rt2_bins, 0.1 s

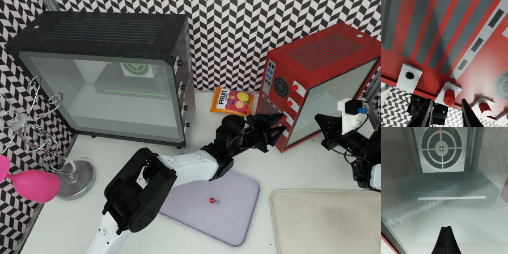R 489 -322 152, 86 51 -11, 51 -86 -2, 0. L 458 -199 171, 49 -87 0, 42 24 88, 38. Camera 2 -2 725, 62 9 -78, 5 -100 -8

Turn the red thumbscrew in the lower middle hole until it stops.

0 128 128 128 128 128 128 255 128 128 128 128 128 128 152
